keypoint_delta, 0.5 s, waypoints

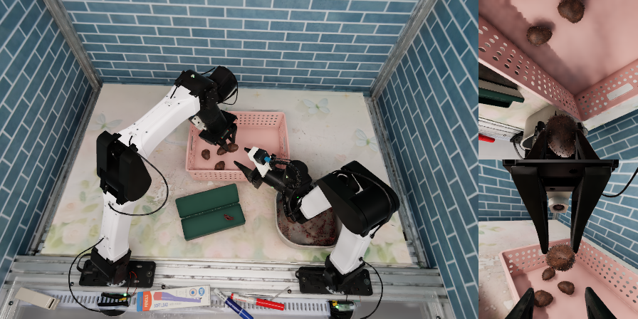R 28 734 461, -80 3 60, 58 -21 78, 48. L -14 702 487, 35 94 -3, 58 -19 79, 28. Camera 877, 2 85 53, 100 -2 0

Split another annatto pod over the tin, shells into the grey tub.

R498500501503498504499500497 L499501501496502494502500503
